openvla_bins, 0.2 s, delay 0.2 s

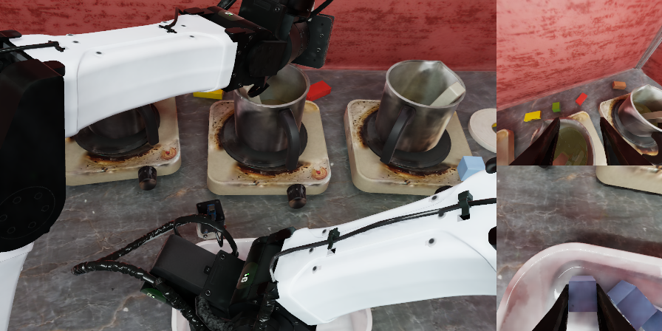R -40 167 617, -19 14 97, 96 -19 21, 29. L 78 -198 660, 30 -36 88, 94 26 -22, 48. Camera 599, 2 -67 -74

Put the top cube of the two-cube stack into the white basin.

128 129 128 128 128 128 49 128 128 128 128 128 128 136
